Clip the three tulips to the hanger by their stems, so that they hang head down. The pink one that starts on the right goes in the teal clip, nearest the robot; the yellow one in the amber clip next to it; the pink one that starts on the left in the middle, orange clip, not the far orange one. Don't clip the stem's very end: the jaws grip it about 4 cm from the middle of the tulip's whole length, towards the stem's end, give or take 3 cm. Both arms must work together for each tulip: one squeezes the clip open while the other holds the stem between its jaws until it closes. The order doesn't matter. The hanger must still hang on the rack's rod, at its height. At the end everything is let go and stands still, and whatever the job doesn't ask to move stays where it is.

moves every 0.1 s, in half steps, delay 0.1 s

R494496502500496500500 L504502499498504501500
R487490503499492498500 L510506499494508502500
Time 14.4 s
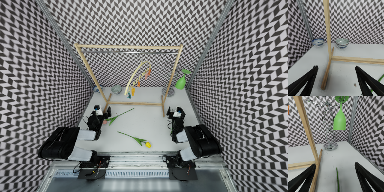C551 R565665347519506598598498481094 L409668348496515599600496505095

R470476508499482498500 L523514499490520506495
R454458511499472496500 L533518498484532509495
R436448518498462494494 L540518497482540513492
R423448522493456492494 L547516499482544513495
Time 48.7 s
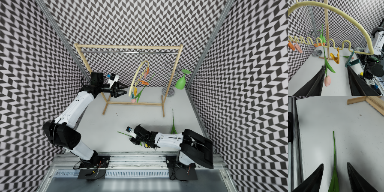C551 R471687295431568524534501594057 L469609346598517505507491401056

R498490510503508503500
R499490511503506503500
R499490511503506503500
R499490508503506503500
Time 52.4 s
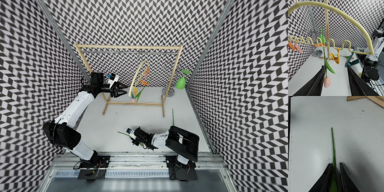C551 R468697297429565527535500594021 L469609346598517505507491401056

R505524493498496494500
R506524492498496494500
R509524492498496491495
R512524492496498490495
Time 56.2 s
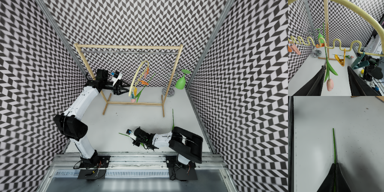C551 R472695293433571522531500595004 L475611352598519494496490401056

R515398535512500526497 L530498471496518495500
R517376544516498536497 L534490475499514496500
R496382538517496538497 L528486483502510496500
R489374536521492545497 L528488489503508495500
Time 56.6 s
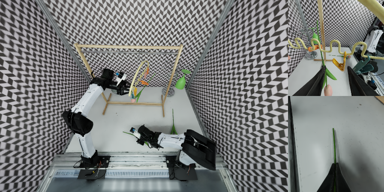C551 R480690297433570525534500594004 L480612349598519489491488401056

R495372537524490548497 L526490493503504495500
R507360544526490551497 L530492495505504496500
R496364541528492550497 L525488492
R495360539528488550497 L519476491507502496500
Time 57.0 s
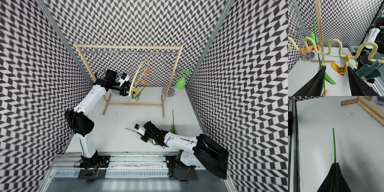C551 R485681302427563527534499594004 L484614349597518486489486402056

R502362538528486547497 L512478495507500496500
R511350546531486550497 L512482495506498498500
R503362537530488546497 L509480492506500498500
R498362537530484540497 L506474489509500498500
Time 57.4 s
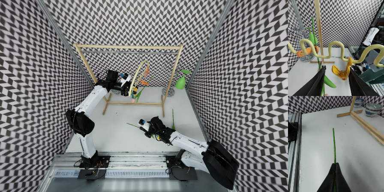C551 R490673307420554528534500594004 L485615350597517486489485402056

R499358541529482536497 L502470487509500498500
R503342556532484536497 L501470489509500498500
R495350546533486535497 L499470487509500498500
R488372526533486532497 L499470487509500498500
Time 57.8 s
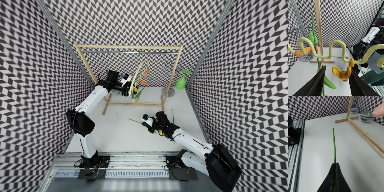C551 R494665314417549527532501595004 L486615350597517486489485402056

R489376530530484525497 L499470487507500496500
R494360551528486520497 L501472489506500498500
R491362553530488522497 L499482493
R494368553529486517497
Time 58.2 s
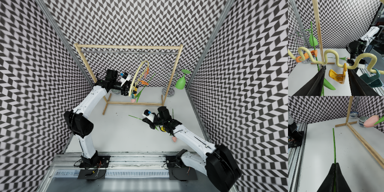C551 R494656319415546525528500596004 L485611348598517487489489401056

R494400532523486514497 L500506503
R491392550519488507497 L500506503496500501493
R489384563518488503497 L500506503496500501493
R488374577517486498497 L500506503493500501500
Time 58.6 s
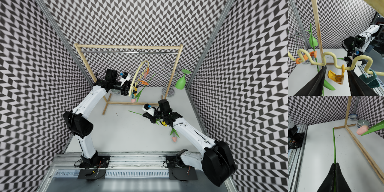C551 R494650325416551520524502597004 L485611348598517487489489401050

R492392560518488500497 L500506503
R492402552514488495497 L500506503496500501493
R492408549511486491497 L500506503497500500493
R492402563512488492497 L500506503
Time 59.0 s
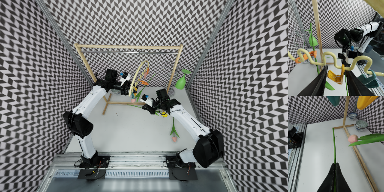C551 R492642335420558514519504598004 L485610347598517487489487401044

R498412552514492495497 L500508503
R503426540513494494497 L501508502498500501489
R502430536513494497497 L500508500500500500489
R499432535516496500497 L500506500500500500494
